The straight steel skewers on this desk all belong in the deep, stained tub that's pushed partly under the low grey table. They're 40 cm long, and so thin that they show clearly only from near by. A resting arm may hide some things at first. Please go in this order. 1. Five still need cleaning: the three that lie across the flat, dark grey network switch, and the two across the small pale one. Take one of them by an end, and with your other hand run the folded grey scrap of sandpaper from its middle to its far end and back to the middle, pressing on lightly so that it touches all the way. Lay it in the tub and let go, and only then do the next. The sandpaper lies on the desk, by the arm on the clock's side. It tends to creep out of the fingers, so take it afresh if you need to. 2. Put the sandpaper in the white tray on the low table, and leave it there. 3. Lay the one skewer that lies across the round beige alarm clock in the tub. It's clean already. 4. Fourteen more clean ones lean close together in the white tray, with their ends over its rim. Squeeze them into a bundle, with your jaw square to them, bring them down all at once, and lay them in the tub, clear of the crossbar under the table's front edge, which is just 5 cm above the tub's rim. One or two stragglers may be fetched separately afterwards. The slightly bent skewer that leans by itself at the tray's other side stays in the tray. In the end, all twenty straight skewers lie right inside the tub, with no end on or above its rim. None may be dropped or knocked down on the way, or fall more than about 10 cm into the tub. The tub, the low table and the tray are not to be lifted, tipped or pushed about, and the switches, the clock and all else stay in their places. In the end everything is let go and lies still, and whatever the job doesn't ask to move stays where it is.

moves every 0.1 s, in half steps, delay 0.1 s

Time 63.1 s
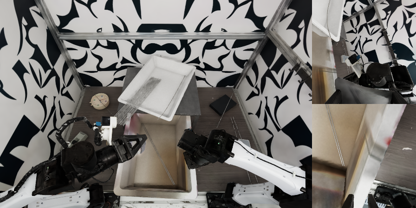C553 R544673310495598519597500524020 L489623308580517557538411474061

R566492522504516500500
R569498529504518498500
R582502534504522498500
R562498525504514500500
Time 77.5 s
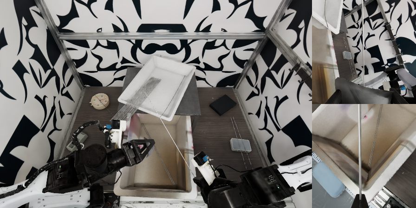C553 R536656286452579539576515563002 L498630307581523554542413473061

L555506509503494490500
L559508509503494488500
L565510508503494488500
L555504509503494488500
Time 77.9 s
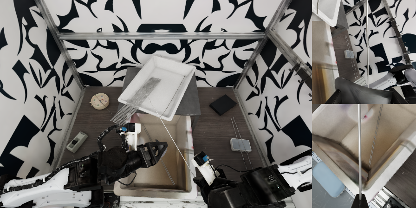C553 R536656286452579539576515563002 L508636308581524554544414473061

L550498513503494488500
L545494519501494487500
L543492525501494487500
L543496530502494489500
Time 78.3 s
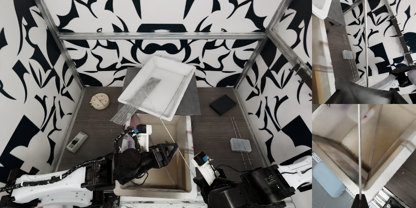C553 R536656286452579539576515563002 L517639309581523554543414472061

L521484531502496489500
R497500498 L503474530502496489500
R489498496 L484462544501496491500
R490498494500494500499 L471452557502496492500
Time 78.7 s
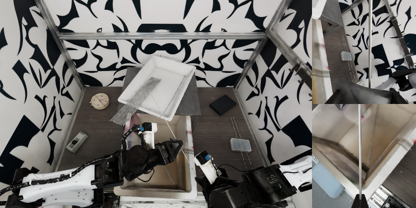C553 R538655287453579540578516560001 L519639313581522554542413473061

R489500491500492500499 L460440569504496493500
R489500487498490499499 L454436571503498495500
R487502486497490498499 L467448548
R489502487497490498499 L471452546
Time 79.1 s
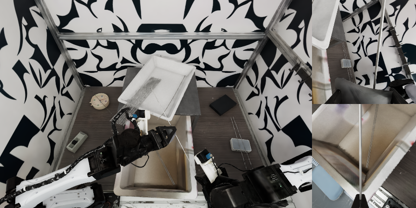C553 R537655287452577542579516560001 L512631325579520558540412475061

R493504489498492496499 L472456548
R496504491499492497499 L472458548
R498504492499492497499 L473456554
R501504491499494497499 L475458555
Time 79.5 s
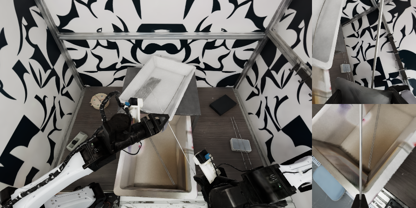C553 R536655287451577541578517560001 L507626332580520556540412475061

R502504492500494496499 L477460551
R503504495500494496499 L475458555
R503504495500494496499 L475458555504504500500
R502504497500496496499 L478462550504502500500
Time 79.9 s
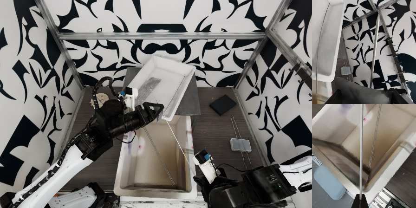C553 R536655287451578540578517561002 L502621340580521556540411476061

R504502498 L478462550506502501500
L479464548504504500500
L479462552
L481464549
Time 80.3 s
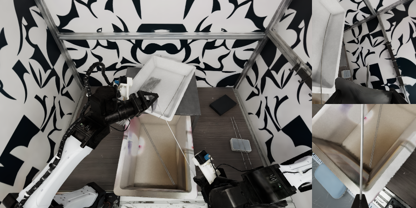C553 R536655286451578539577518561002 L497615349580520557540411476061

R503502502 L491476532
R503502502 L496482523
R503502502 L502490513
R503502502 L505494507
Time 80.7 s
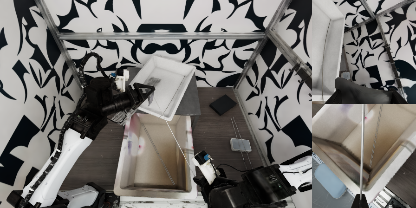C553 R536655286451578539577517561002 L495613351581520555539411476061

R503502502 L512500495
R503502502 L518508485
R503502502 L527520469
L539526453
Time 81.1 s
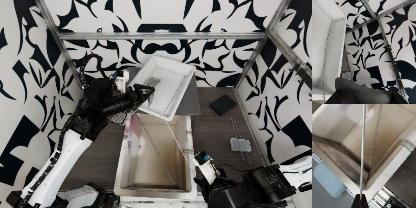C553 R537656286453579538577516562002 L496615350579521558541412476061

R497496505 L549530440
R494494506 L551534440
R492492507503502506499 L539526460
R492492507503504506499 L538528462
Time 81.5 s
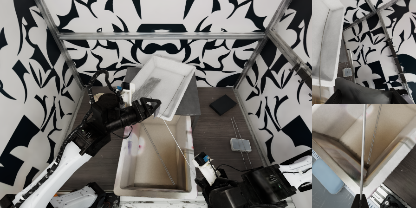C553 R538656285454580537576514563002 L502621338580521556541413473061

R492492507503504506499 L542532460499496495500
R492492507502504508499 L543534458
R493494505500504507499 L543536453
R493494505500504507499 L542538455
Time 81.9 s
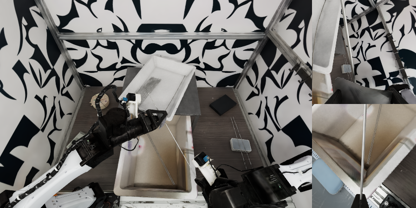C553 R538656285454580538576514564002 L507624331580520557541413473061

R491494504500504507499 L540538459
R494494503500504507498 L539540460
R494496503499504506498 L537538464498496496500
R495496501499504506498 L538540462
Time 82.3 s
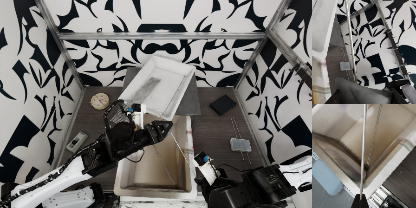C553 R537656286453579539576514564002 L512629322580518557540413471061

R496498500 L535540467
L530534476
L526532478
L525532480
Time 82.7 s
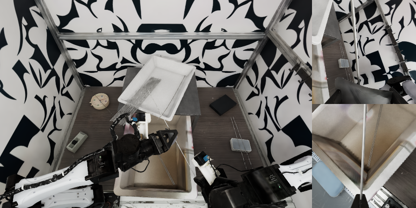C553 R537655286452578539576515564002 L515632317580517557539413471061

L524530482
L521530487
L521528487
L522532485494502503500
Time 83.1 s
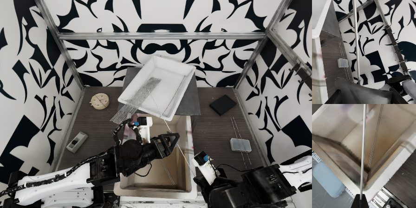C553 R536655286451578539576515563002 L517633316579516559539412472061

L524534482494502503500
L524534482494504503500
L521530487496504502500
L518526492
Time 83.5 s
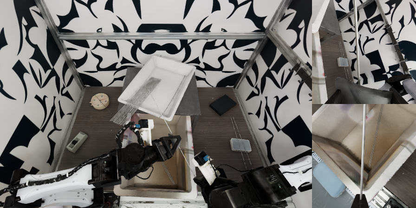C553 R536655286451578539576516563002 L518634314579517559539412472061

L516526493
L516524493495502504500
L516526493495502504500
L516524493495504504500
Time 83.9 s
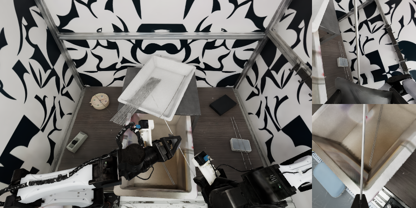C553 R536655286451578539576516563002 L518634313579516559539412472061

L512520495
L509516496
L506514497
L505512496
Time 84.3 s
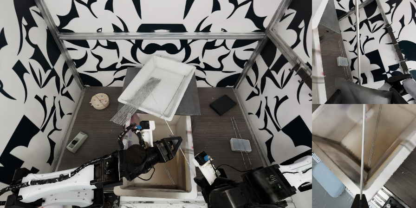C553 R537656286452579539577516562002 L519635313579517558538412473061

L505510496
L502508497
L502508497
L502508497
L501506498
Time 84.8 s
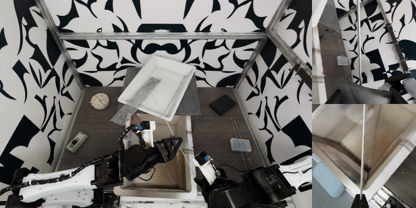C553 R537656286452579539577516562002 L519636313580517558538412473061

L501506498
L501504498
L501504498
L500504500
L500504500
L500504500
L500504500
L500504500
L500504500
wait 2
L474492497
L450482494
L431476492
L415464495500496500500
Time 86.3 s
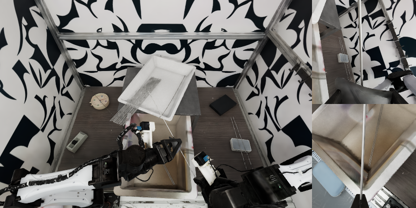C553 R535655285450578538574516565002 L516636310582519554539412472061

R510504506498506496499 L408458500501492498500
R518508508497510494499 L402450505502488497500
R525510512497514494499 L399436506501488494500
R527510513497514494499 L396422504503488490500
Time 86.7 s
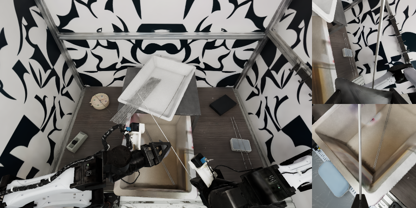C553 R533654284447577536572517568002 L506636308582525551543413474061

R527510513497514494499 L394412503504488486500
R523508511500510493499 L393416500505488487500
R524520482489506487499 L417432503504488489500
R525532452481504482499 L443446506506490490500
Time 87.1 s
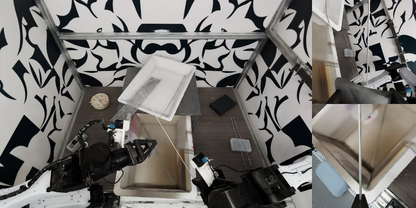C553 R536656285451579537575516564002 L494628307582523552541412475061

R526536436474502480499 L463456508506490490500
R524546426470502476499 L469460510506490490500
R527548426467504474499 L471454511507488488500
R525542433469504477499 L470452512508488486500
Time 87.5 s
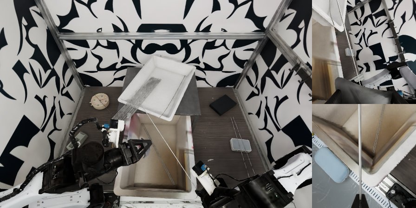C553 R538661274460588526576516562002 L493629307582525551542413476061

R522544446471504474499 L472452512508488486500
R520548458470504471499 L475460511507490488500
R512552484472504465499 L486474508507492492500
R502556504472504461499 L494488506505496496500
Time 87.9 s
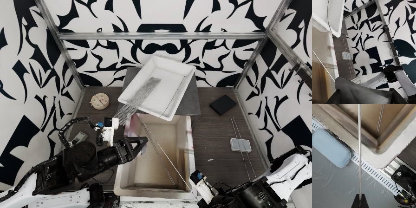C553 R540667268472595514581516557002 L489624308581519555538411475061

R487554527474502462499 L501494503
R476552537474496464499 L502496501
R468546546475492472499 L503498499
R463540548476490477499
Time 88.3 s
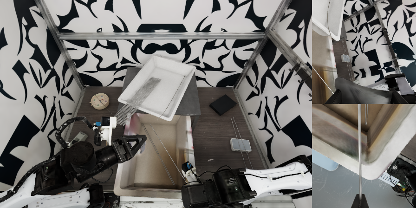C553 R536674277492600505589505546002 L489622308581517557537411474061

R460528544481488484499 L503504499
R457522547484490491499 L503506499
R455522553487492495499 L503508499
R461522556490496494499 L503508499
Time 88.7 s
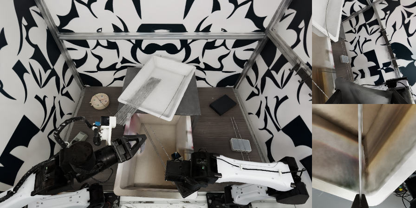C553 R530679287501600498590500543002 L489622308581517557537411474061

R459536550491496495499 L503508499
R459550543495498497499 L503506499
R472540525 L504504498
R476546514499496502499
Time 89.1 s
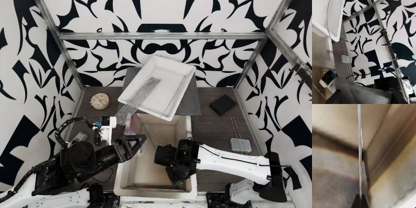C553 R524685295503600496591499540002 L489623308580517557538411474061

R483554506501498503499
R488572500502500501499
R487582499503502499499
R485578498504502500499
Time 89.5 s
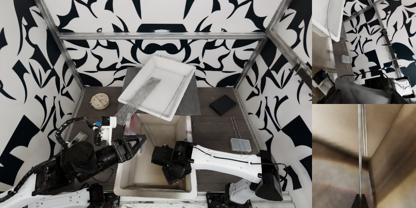C553 R522693296502600497592500540002 L489623308580517557538411474061

R484568500506502501499
R485558498506502501499
R491542499
R496536500
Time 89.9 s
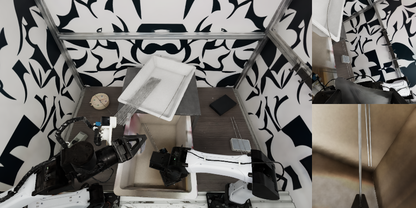C553 R519701296500600499593501538002 L489623308580517557538411474061

R500536500504500498499
R504536498
R506538497502498497499
R506536497502498497499
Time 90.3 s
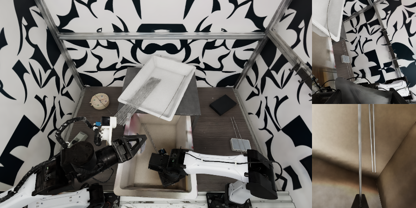C553 R517704297498600501593502537002 L489623308580517557538411474061

R506534497
R505534496503500495499
R507528495503500495499
R510524494501498494499
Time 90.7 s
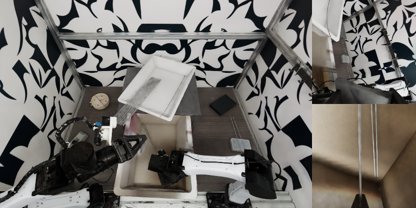C553 R516706297497600502593502536002 L489623308581517557538411474061

R514518496501498494499
R514518496501498494499
R515518497500498493499
R516518496500498493499
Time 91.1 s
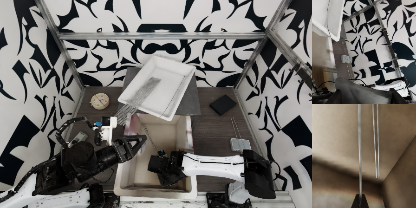C553 R516707297497600502593502536002 L489623308580518557538411474061

R514514496500498493499
R508508498
R504504498
hold
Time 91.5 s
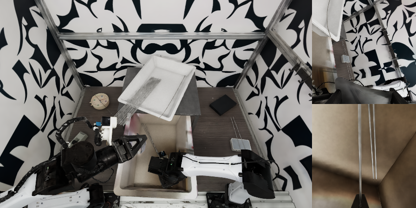C553 R518709296499600502593500536002 L489623308580518557538411474061

hold
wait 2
R502500501500498500520
R502500501500498500520
R502500501500500500515
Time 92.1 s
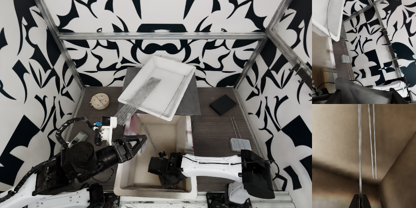C553 R518709296500600502593499536019 L489623308580518557538411474061

R500498500
hold
hold
R507454500505496503500
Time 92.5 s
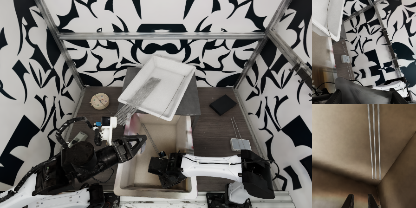C553 R518709296500600502593499537020 L489623308580518557538411474061

R514408499509492505500
R521366500514488508500
R520338505516486512500
R546348520517490510500
